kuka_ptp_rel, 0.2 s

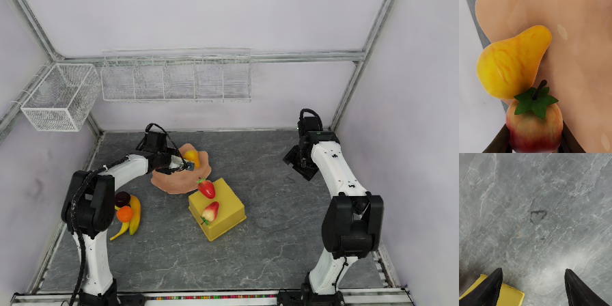R joints 0 101 90 -60 0 43, 399 -307 165, 31 0 -95, -65 -73 -21, 66. L joints -14 119 84 -15 5 94, 518 158 76, 59 -24 -77, -73 25 -64, 41. Camera -116 -58 892, 63 -1 -77, -2 -100 -1

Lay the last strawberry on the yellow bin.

R: GRIP(66.2)
L: PTP_REL {A1 -0.02, A2 -0.14, A3 -0.10, A4 0.15, A5 0.00, A6 0.00}
L: GRIP(36.4)
